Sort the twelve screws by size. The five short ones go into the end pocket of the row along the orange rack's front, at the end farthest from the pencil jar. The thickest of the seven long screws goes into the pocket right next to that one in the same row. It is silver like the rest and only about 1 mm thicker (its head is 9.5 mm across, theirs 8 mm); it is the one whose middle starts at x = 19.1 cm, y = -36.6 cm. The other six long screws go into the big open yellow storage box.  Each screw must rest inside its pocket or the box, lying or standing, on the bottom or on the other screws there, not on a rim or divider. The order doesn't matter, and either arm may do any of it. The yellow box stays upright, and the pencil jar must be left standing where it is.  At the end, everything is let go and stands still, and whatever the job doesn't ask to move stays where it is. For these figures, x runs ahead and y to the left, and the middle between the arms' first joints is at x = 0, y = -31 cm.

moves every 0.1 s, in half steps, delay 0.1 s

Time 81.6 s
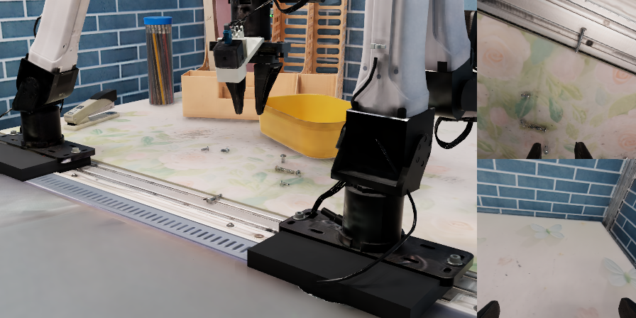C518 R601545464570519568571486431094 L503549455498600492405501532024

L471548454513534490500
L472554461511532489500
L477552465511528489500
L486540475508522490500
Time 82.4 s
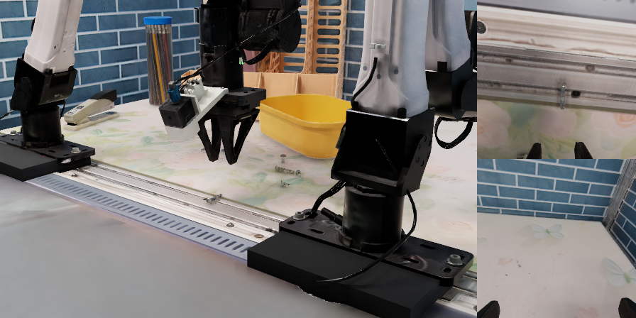C518 R601545464570519568571486431094 L494562443500600498416501554024

L488536491
L490532494
L492532499
L494532500505498498500
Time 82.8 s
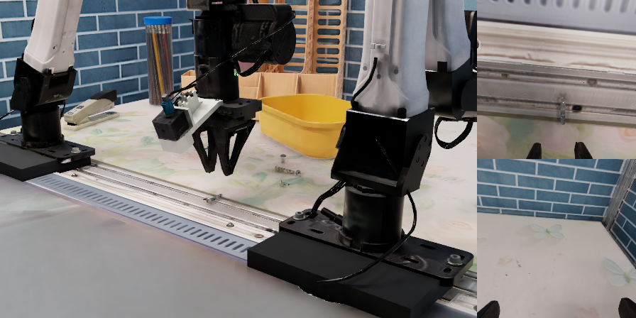C518 R601545464570519568571486431094 L493566442501600498416502555024

L493534502507498498500
L495532502506498500500
L495526502506500500500
L494520504
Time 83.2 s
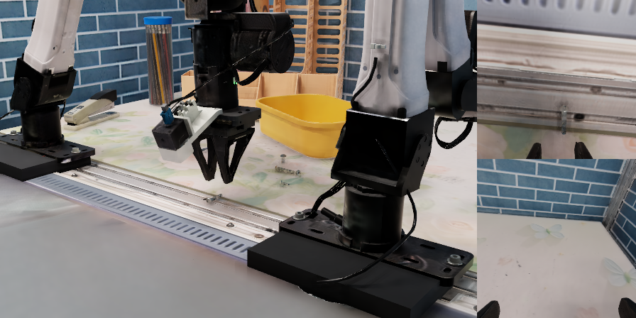C518 R601545464570519568571486431094 L493568441501600498416502555024

L491516505
L491516505506500500500
L491516505506500500500
L492512503
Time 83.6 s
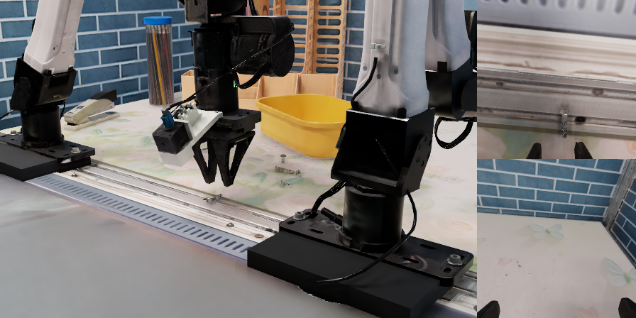C518 R601545464570519568571486431094 L493569441501600498416502555024

L497508503
L499504502
hold
hold
